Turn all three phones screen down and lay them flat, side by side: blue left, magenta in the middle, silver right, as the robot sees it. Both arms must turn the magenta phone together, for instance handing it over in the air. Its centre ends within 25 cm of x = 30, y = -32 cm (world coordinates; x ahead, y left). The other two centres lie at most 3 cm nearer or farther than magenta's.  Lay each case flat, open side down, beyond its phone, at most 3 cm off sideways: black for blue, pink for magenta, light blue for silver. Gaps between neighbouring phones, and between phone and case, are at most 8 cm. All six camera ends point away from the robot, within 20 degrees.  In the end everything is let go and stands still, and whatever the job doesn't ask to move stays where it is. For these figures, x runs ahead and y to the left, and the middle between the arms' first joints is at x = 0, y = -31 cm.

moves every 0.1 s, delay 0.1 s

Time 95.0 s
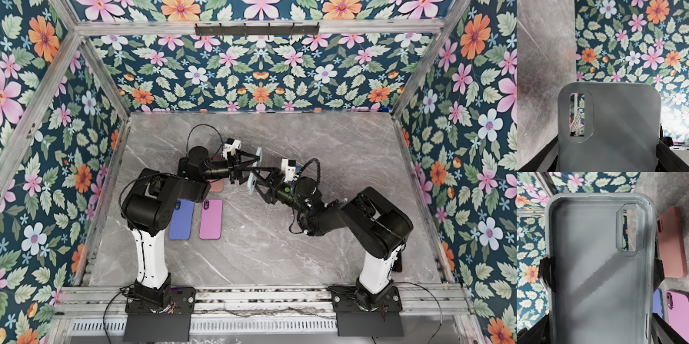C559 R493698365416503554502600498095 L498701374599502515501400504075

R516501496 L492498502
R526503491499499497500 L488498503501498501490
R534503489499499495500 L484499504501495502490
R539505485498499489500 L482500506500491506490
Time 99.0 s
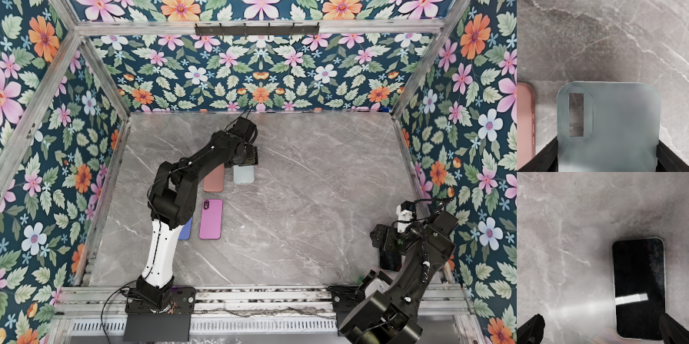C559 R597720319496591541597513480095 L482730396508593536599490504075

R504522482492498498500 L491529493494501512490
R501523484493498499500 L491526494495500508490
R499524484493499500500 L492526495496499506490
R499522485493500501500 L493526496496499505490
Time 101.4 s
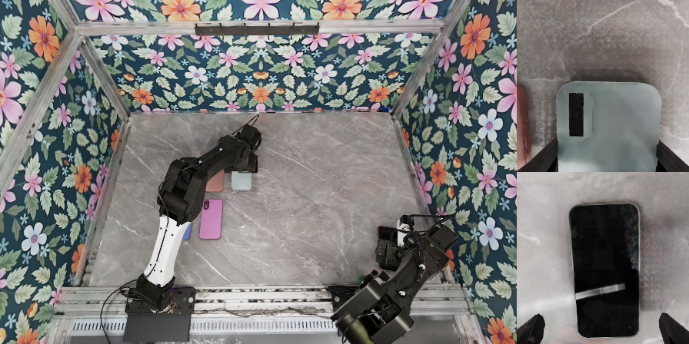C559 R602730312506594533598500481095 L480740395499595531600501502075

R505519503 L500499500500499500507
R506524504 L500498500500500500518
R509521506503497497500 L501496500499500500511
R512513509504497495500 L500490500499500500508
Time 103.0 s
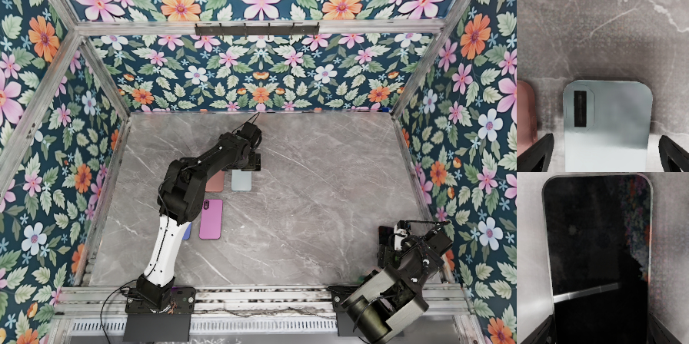C559 R604740312505595531598501481072 L480738395498595530600501502094

R499500502502497499485 L500484500
R494486505502497500485 L501471500
R488472507501497500490 L502458501
R479463512502498503490 L501459501502499497500
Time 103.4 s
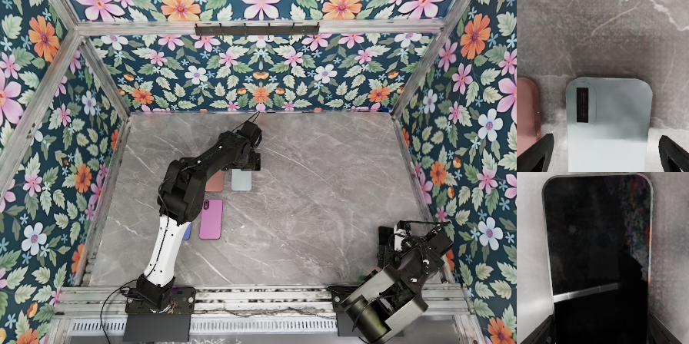C559 R601739311502595530598503483072 L480734395498595530600502502094

R476458519504500505490 L499465498502498496500
R472461519504503508490 L498471495501498494500
R480474512502504508490 L500473496502498494500
R477477514503505511490 L501472495503497490500
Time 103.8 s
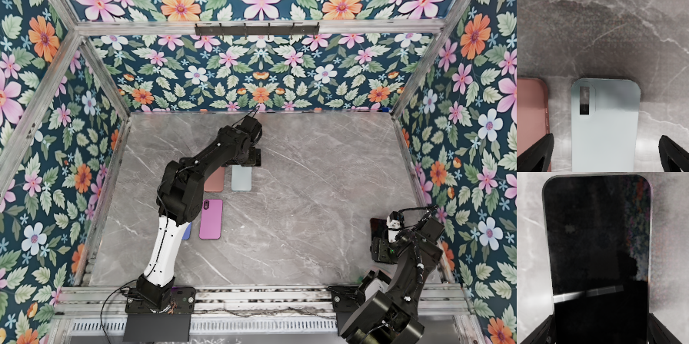C559 R593729315497595531599508488072 L481730395499595530600500503094

R473476518505505513490 L500472496503495486500
R465471526508504516490 L500470497505494482500
R474474523508504512490 L501471502506495484500
R473475524508505514490 L503470503507495483500
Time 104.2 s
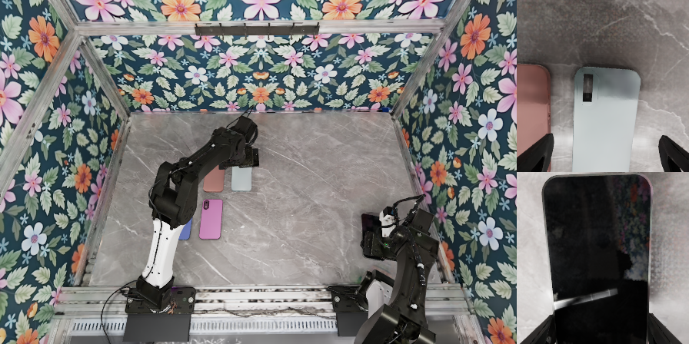C559 R584726318486594531597520485072 L478728392506595530599491509094

R469475525508504515490 L506470503507496482500
R462473530509503518490 L505471500507495480500
R472475526509503514490 L505472502506496483500
R472475529510504515490 L505470503507496482500
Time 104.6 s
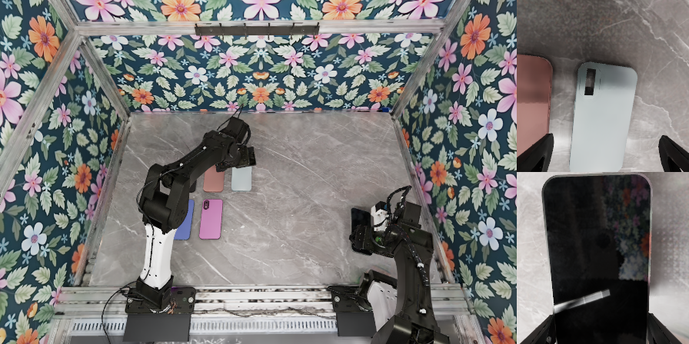C559 R574723321474591532593533484072 L478726390516593533597479514094

R469473532511504516490 L506469503508497480500
R460471537513503518490 L504470499507496479500
R470473533512503514490 L505470502507498482500
R469472534512504515490 L507469504508498481500
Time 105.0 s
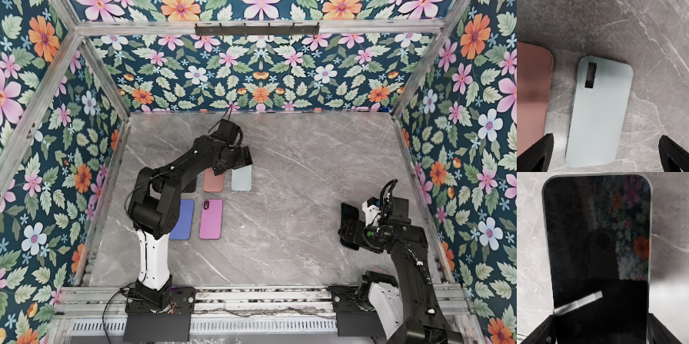C559 R565720325463586534588545482072 L477724389526590535592466519094

R466472535512504517490 L508469502508498480500
R458471538513503520490 L506470498507498478500
R467473532513502516490 L506470501507499482500
R467475532512503517490 L507468503508499481500
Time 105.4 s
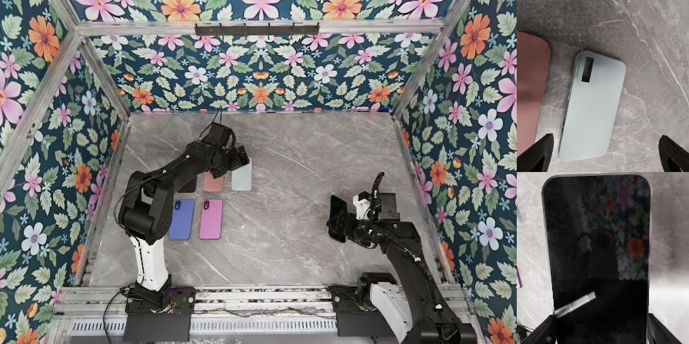C559 R555717331453580537580556481072 L477722387536585538586454522094

R463475532512502518490 L508468502509500480500
R455474535513501521490 L506468498508500478500
R465474531513501517490 L506469500508500482500
R464470533514502518490 L508467501508501481500
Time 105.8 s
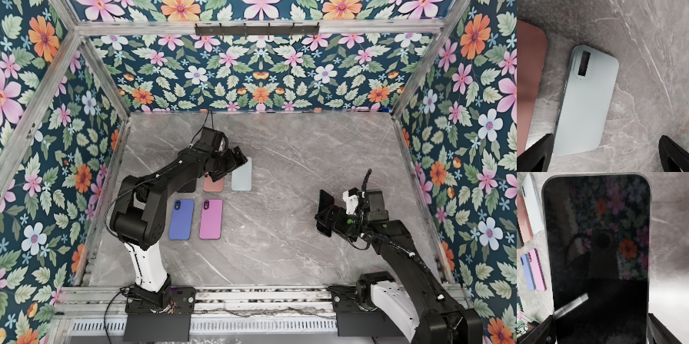C559 R546717335444573538572566479072 L476721385546579541578442524094

R461467535515502520490 L509466500509502479500
R453467536515501522490 L507467497508502477500
R464468531515501518490 L506468500508502481500
R463463533516501520490 L508466500509503481500
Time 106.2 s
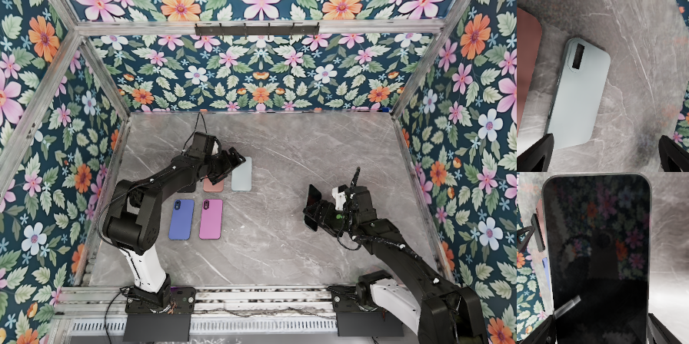C559 R536717339436566540563575477072 L476720383556571543568431525094

R459459536518502522490 L510464499510504479500
R451459537518501524490 L509465495509504477500
R462461531517501519490 L508466498509504482500
R463455533519503521490 L509464499510505481500
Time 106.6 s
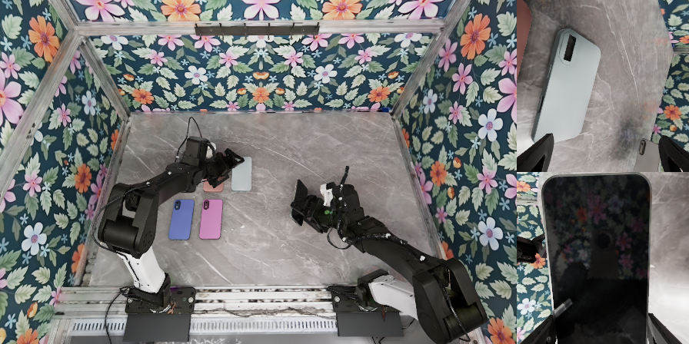C559 R525717344428556541552582477072 L477718381565562544557422525094

R461451536520503522490 L510462498510506480500
R453453536520503525490 L509463494510507478500
R464454530519502521490 L508465496509506482500
R463446532521503523490 L509463496510507482500
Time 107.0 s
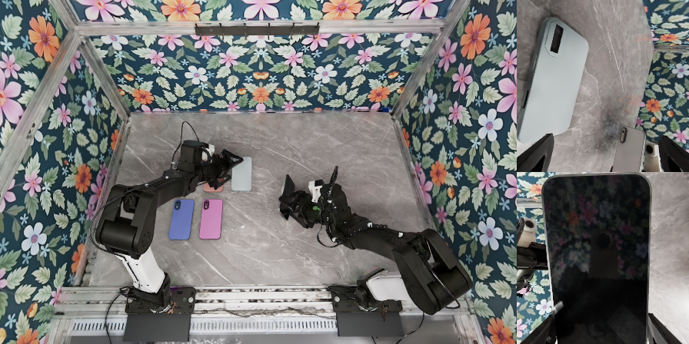C559 R516718349423547544541588477072 L478716379574551544546414523094

R459438535522504525490 L510461496511508481500
R464442531521503522490 L508465496510508484500
R461439532521503524490 L508467494510508483500
R473437528521503521490 L507470496509507487500
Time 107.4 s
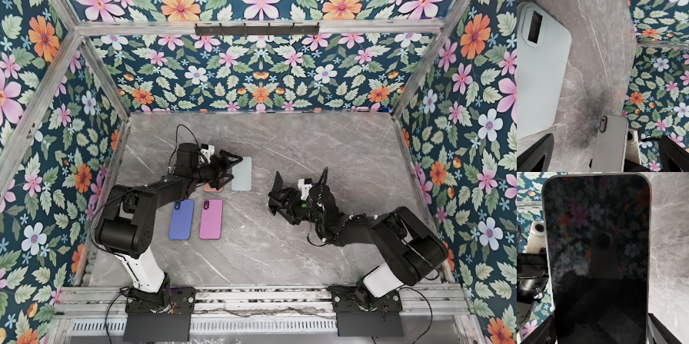C559 R508717353420537547531593478072 L479712379581540544535408519094

R478441524520502518490 L506475496508507490500
R475439522520502519490 L507476496508508489500
R468439523520502521490 L507477494507509487500
R463440524519502522490 L507480493507510486500
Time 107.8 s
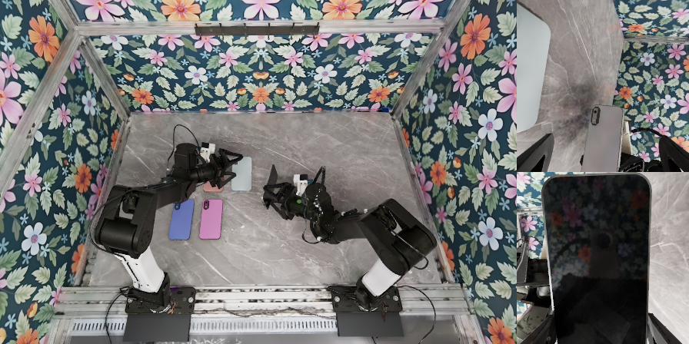C559 R502713357418529550522596481072 L481708378585531542527405515094

R467439522519502522490 L507484493506510487500
R474438520519503522490 L506484493506509489500
R482441517518503519490 L508480492507512487500
R488445513517503516490 L509479491507514486500
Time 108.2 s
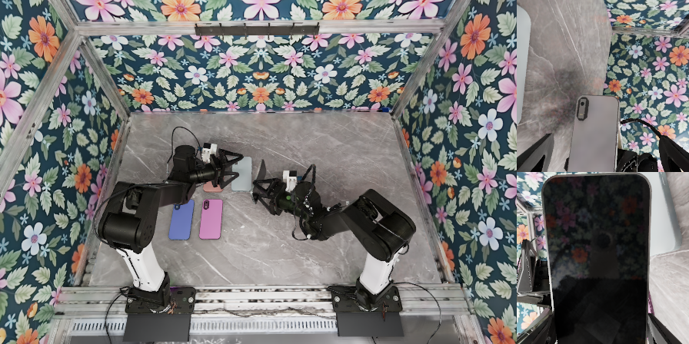C559 R494711361416520551513598484072 L482707377590522538518403513094

R492448510517502514490 L509480491507515485500
R493450509516501512490 L507481492507513489500
R492452508516501512490 L507478492509513490500
R492453508515501511490 L507476493510514491500
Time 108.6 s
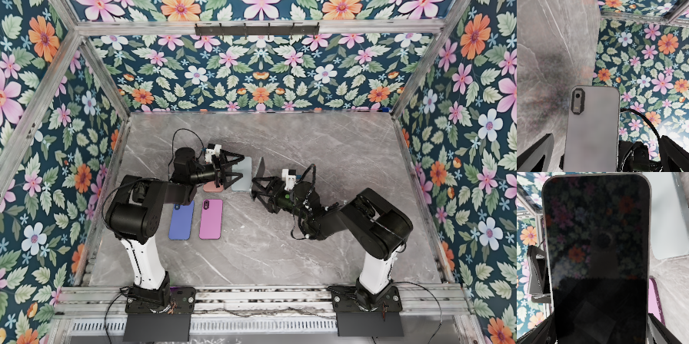C559 R494709362416517552511598485072 L485706376595512529509401513094

R493456507515501511490 L508477494510516490500
R496464504512501509490 L508479494509516491500
R499473502510501507490 L505480494509512493500
R500481500507500505490 L502482494508509496500
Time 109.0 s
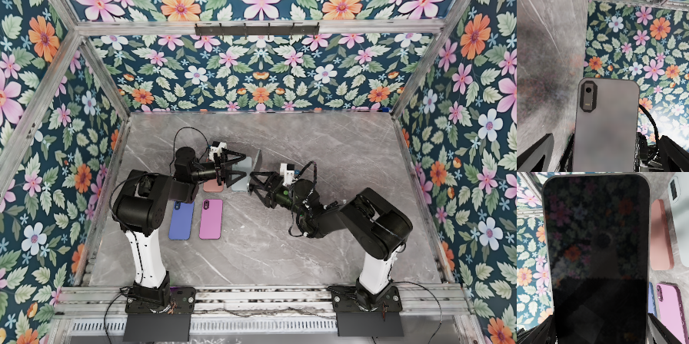C559 R492701363416507554504600493072 L487704375598504520502401510094

R500486500505500503490 L501484495508506497500
R500491500503500502490 L500487497507505498500
R500495499 L500488498507504499500
R500497500 L500490498506504499500
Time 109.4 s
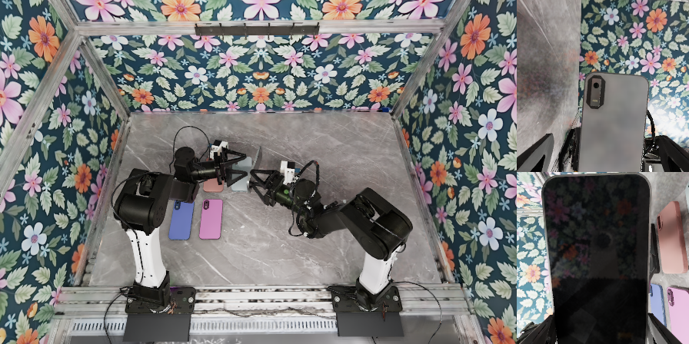C559 R492698364416502554501600497072 L487702375599502517501400508094

L500492499506503499500
L499494499504501499500
L499498500
hold
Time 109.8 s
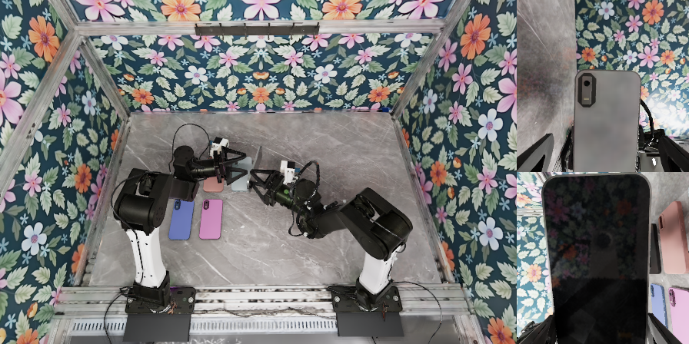C559 R492698363416502554501600497072 L487700374599500514500400503094

hold
hold
hold
hold
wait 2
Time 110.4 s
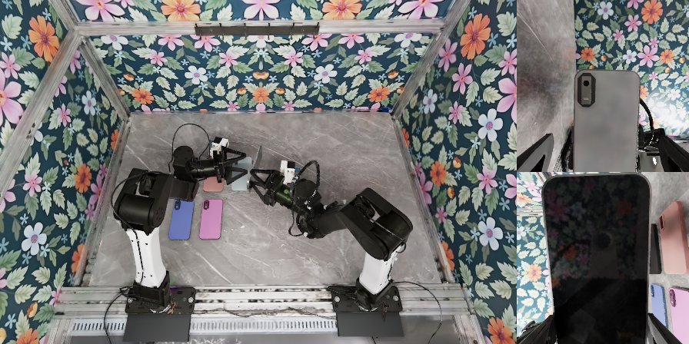C559 R492698363416502554501600498072 L487700374599500514500400503094

hold
hold
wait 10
L508500497
L515499495
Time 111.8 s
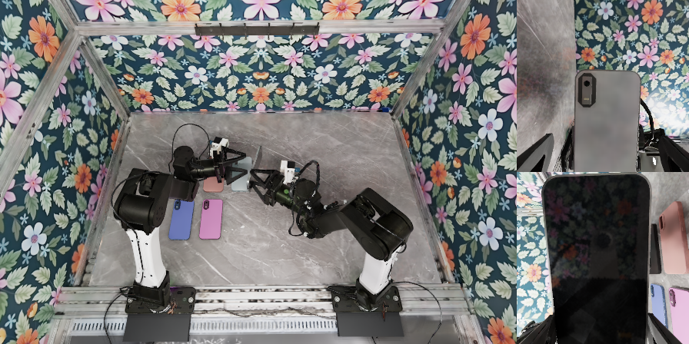C559 R492698363416502554501600497072 L487700375599500515500400503094

L521500493
L526500492
L523499493
L518499495
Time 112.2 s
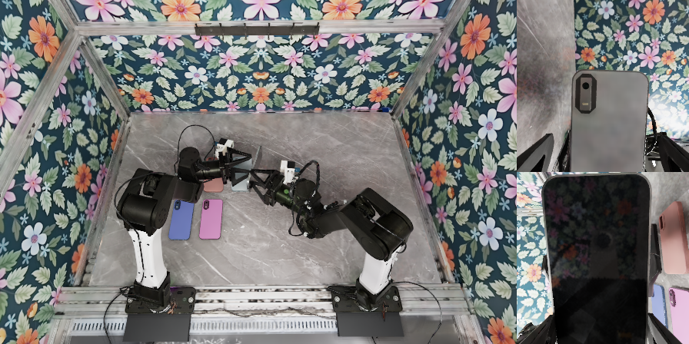C559 R492698363416502554501600497072 L494700373599500514500400504094

L511498497
L506498499
L504498498
L503497498
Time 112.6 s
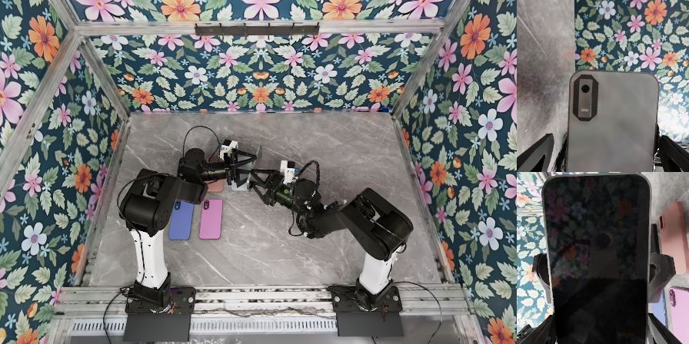C559 R492698363416502554501600497072 L495701373599501516500400505094

L503497497
L503497497
L503497497502501501461
L502497498502501500461
